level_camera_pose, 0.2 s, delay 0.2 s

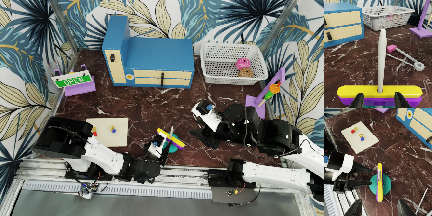R 128 572 273, -67 62 42, 54 1 84, 41. L 33 734 287, 54 21 82, 84 -3 -54, 35. Camera 848, 2 86 52, 100 -2 0
R532643318433562542554501584041 L508684322554521582584497446035

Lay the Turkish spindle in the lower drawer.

R532643318433562542554501584042 L512685325555521581583499444036
